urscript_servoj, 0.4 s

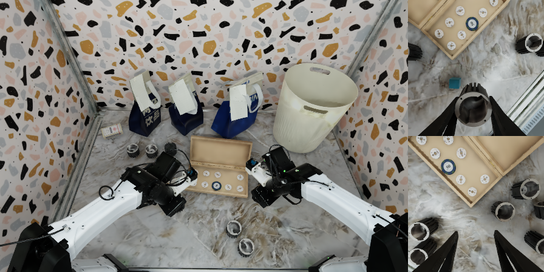R joints 27 81 54 -43 -3 -12, 267 -159 93, 28 20 -94, 64 -77 2, 64. L joints -33 76 54 -50 8 15, 221 131 113, 19 -30 -93, -77 -63 4, 50. Camera -109 53 868, 63 -1 -78, 0 -100 2
servoj([0.4668, 1.4125, 0.9367, -0.7551, -0.0560, -0.2155]) # right
rq_move(78) # right
servoj([-0.5806, 1.3178, 0.9394, -0.8668, 0.1414, 0.2694]) # left
rq_move(118) # left

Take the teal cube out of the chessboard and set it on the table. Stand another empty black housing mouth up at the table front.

servoj([0.2874, 1.5259, 0.9992, -0.6378, -0.0908, -0.2838]) # right
rq_move(77) # right
servoj([-0.8781, 1.1315, 0.8398, -0.8698, 0.0043, -0.0469]) # left
rq_move(157) # left
